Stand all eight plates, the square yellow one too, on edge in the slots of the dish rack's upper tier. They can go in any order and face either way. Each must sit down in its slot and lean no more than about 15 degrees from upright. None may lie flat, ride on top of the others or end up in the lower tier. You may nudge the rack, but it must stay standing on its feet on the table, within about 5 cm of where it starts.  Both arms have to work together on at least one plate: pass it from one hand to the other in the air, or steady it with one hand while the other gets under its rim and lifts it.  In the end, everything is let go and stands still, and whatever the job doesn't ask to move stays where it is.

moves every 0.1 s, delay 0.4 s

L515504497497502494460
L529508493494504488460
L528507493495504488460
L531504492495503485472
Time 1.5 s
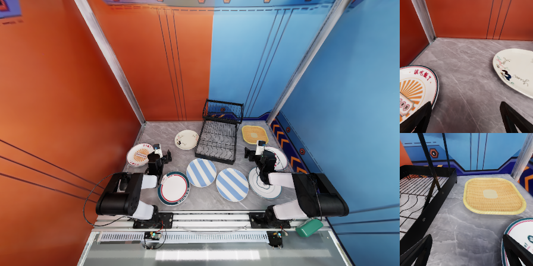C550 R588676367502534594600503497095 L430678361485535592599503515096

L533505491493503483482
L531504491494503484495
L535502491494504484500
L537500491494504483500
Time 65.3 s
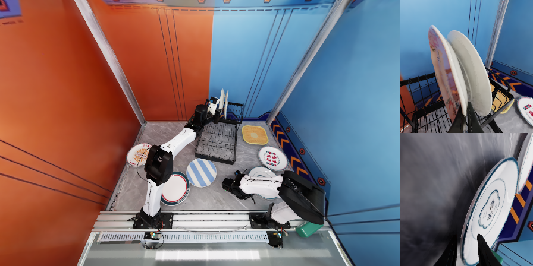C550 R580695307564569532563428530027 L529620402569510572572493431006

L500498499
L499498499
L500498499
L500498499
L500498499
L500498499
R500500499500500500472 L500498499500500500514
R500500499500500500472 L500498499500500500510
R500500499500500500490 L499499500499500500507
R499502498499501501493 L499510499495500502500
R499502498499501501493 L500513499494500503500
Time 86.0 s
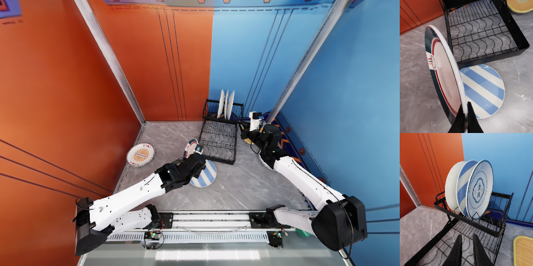C550 R553620374462511592592511537015 L492648327522570568590512458005

L489467516515495497496
L488468517515494497496
L488467516515494496496
L487469515514493497496
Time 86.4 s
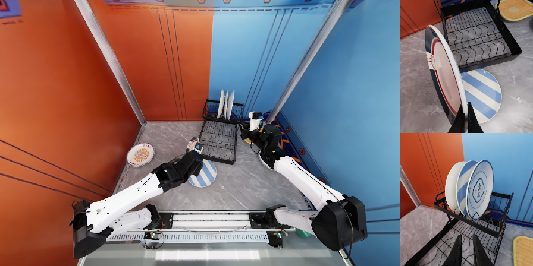C550 R553620374462511592592511537015 L493645329528567569589509456005

L486471513513492498496
L486472513512492499496
L486473513512491499496
L485473513512491499496
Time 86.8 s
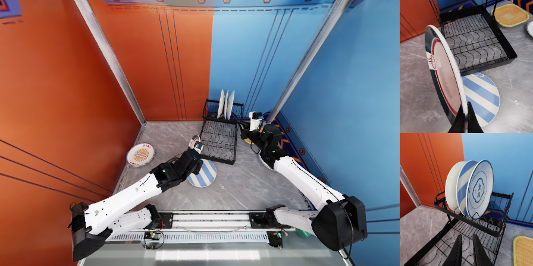C550 R553620374462511592592511537015 L493643330532564570588507454005

L485473513512491499496
L485475512512491500496
L486479512510491501496
L488485510508492502496
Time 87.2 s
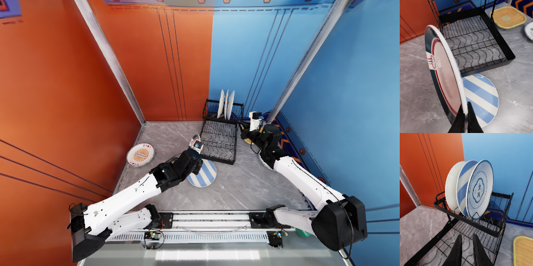C550 R553620374462511592592511537015 L494642330533564570588506453005

L491491508505493502496
L493493506504495502496
L496494504503497501496
L498496503
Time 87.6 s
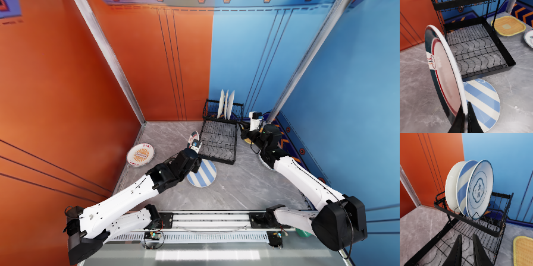C550 R553620374462511592592511537015 L492638331532558575589507456005

hold
hold
hold
hold
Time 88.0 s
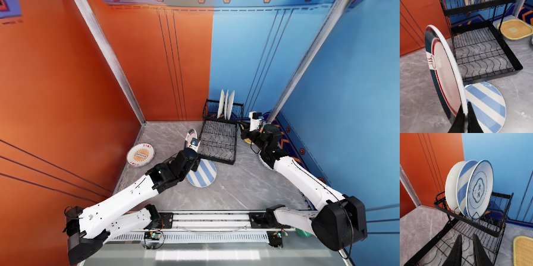C550 R553620374462511592592511537015 L490636333528556578591510460005

hold
R508509494498501494513 L500489509502502496496
R516519488496502488513 L499477518506504492496
R519523485494502487507 L501473521507505490496
R521529483493502484500 L506467522509507487496
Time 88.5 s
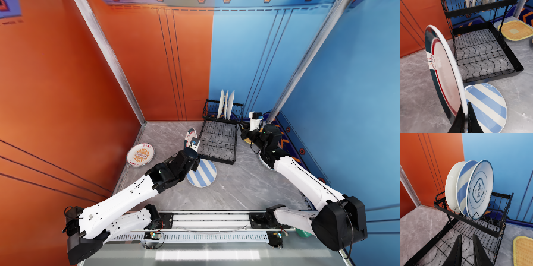C550 R553620374462511592592511537015 L490636333527555579591511461005

R521534483491502483500 L512463522510510486496
R519536484491502483500 L513463521510511486496
R519537483490502482500 L511461523512510487496
R520536482490502482500 L511462525512510488496
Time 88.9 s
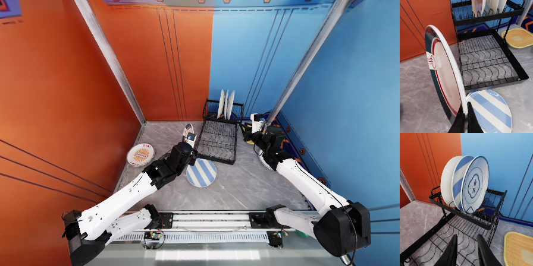C550 R558622372465515592594503535027 L487632340528550582593508463005

R521534483490502482500 L510465524512510489496
R524536482490503482500 L507463525512511490496
R524538481490503481500 L505459524514511490496
R524538481490503482500 L505458522514511491496
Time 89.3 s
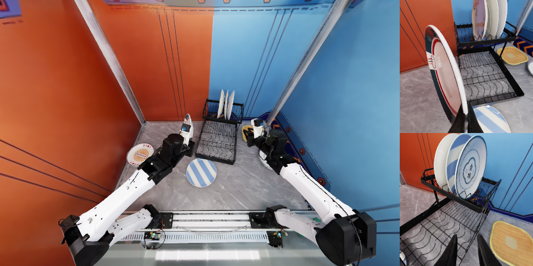C550 R564630367469526592593490534027 L485622348535539585592501461005

R526539480489503481500 L511457520515513490496
R528540479489503480500 L517456518515515489496
R526537480490502482500 L519461514514516490496
R527538479489502481500 L526462512513518488496
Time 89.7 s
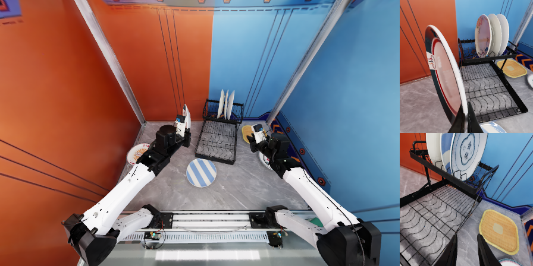C550 R570638362476536590591477533027 L481614357538529588592498461005

R528538478489502480500 L532462510513519486496
R524533481491502483500 L532466507511518486496
R525533479490502481500 L538466507510520485496
R527532478489502479500 L542465508509522484496
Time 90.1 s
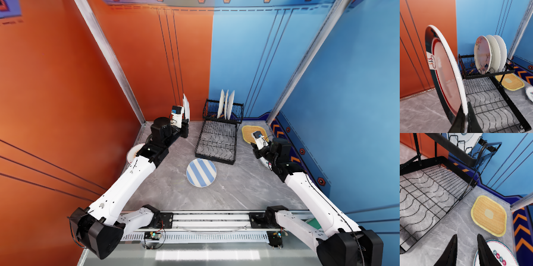C550 R578647357485546587587464534027 L481605365544517588590496456005

R522526482491502483500 L536468504508519487496
R524526480490503482500 L538471506508519488496
R525527479489503481500 L541472507507519489496
R522524480490503484500 L538475506507518491496
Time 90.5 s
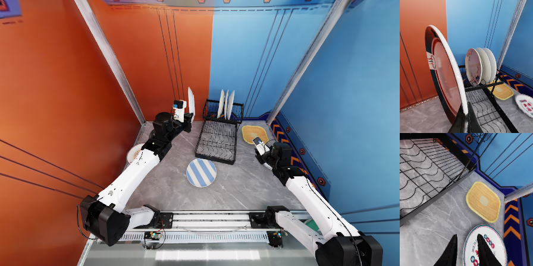C550 R586655352495554584580452535027 L488599371554506584584490446005

R524526478488502482500 L537480510505517493496
R526527476486502480500 L538484512504516495496
R530531473484502477500 L540487519504515497496
R531533471483502476500 L540493521503513499496
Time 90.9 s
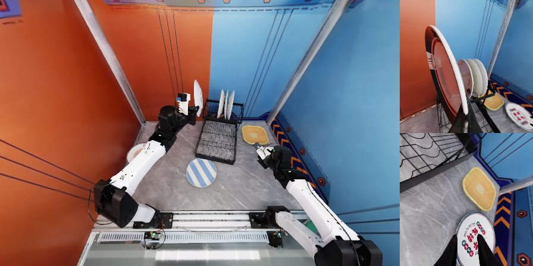C550 R592660348507559580571441538027 L495594378563497578577484438005

R530534472483502477500 L536501520501511501496
R528532475484501479500 L532505517500510502496
R524528479486501482500 L528508512500509503496
R517519485490501488500 L522508503500509503496
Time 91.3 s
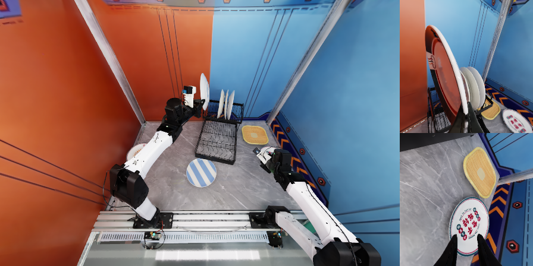C550 R599666342519564574560432543027 L503590387568493573571483432005

R512517491493501491500 L521509500500508503496
R510517494495501493500 L521509499500509503496
R509520494495501494500 L522507501501508502496
R509518494495501496500 L521508500500508502496
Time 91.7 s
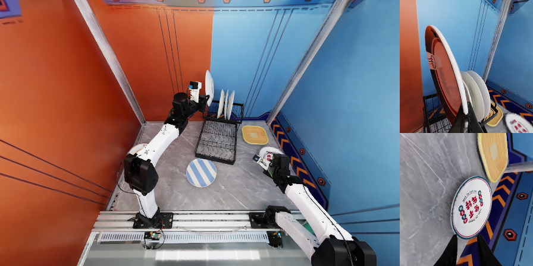C550 R607674336532569565547429552027 L508591396569493572570484431005

R508514495496501496500 L520509499500508502496
R507513496497501497500 L520508498500508503496
R506515495496501497500 L520507498500508502496
R506516494496501497500 L520506498501508502496
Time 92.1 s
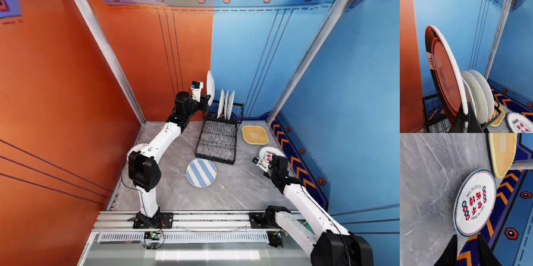C550 R609679335536569563542428555027 L510593399570495571570485430005

R505513494497502497500 L519506495501508502496
R504509495497502498500 L517505493501508502496
R504507495498502498500 L516504492500508501496
R503506496497501499500 L516503491501508501496
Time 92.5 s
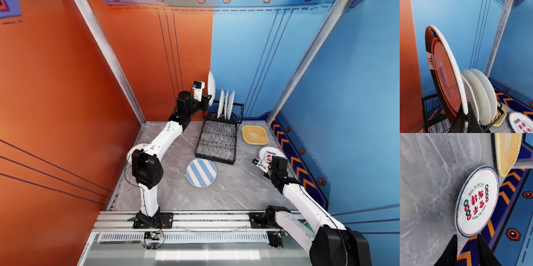C550 R611681335537569562540428557027 L512594401570496571570485430005

R503506495497501499500 L516502491501508501496
R502507495497501499500 L516503491501508501496
R502506495 L514502492501507500496
R501506495 L510501494501505500496
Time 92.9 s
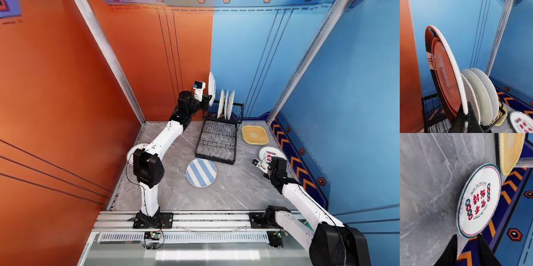C550 R611682335538569561539428557027 L512595402570497571570485430005

R501504497 L505500497501503500496
R500502498
L498497501
L498497501
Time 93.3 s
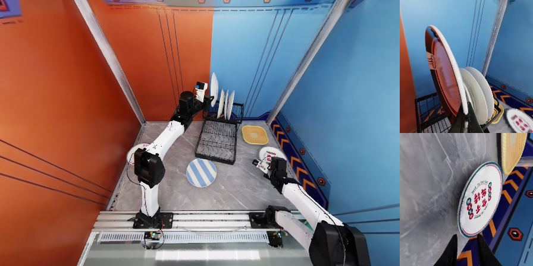C550 R612683334539569560539428557027 L516596400574498567566486427005

L498497501
L498497501
L499498501
hold
